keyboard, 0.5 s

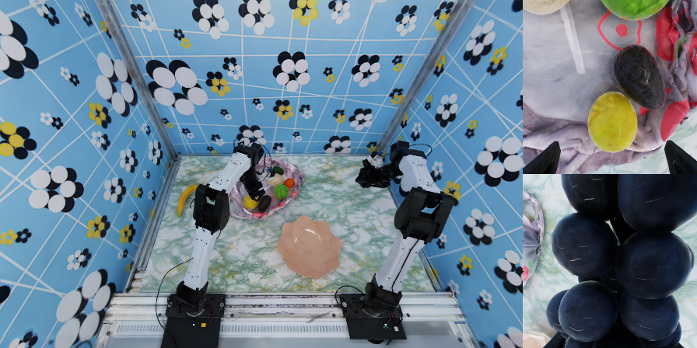R 446 749 573, -34 89 30, 92 37 -7, 58. L -43 790 549, 7 100 -1, 47 -4 -88, 93. Camera 888, 0 77 64, 100 1 0

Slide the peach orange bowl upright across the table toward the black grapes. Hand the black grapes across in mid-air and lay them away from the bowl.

R> d55 f43 w12 k9 e6 l11 x41 L> f1 w1
